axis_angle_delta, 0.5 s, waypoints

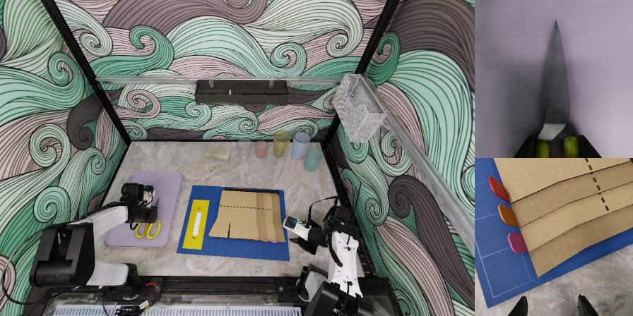R 169 -276 87, 36 51 -78, 90 -41 15, 41. L 274 314 21, 36 0 -93, -5 -100 -2, 34. Camera -127 -68 887, 65 1 -76, 1 -100 0

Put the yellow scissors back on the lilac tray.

right position: 0.0 0.0 0.1; rotation: 0.50 0.41 0.76 0.5; gripper: 4.2
left position: 1.2 -0.2 0.5; rotation: -0.19 -0.97 -0.12 2.8; gripper: 2.0
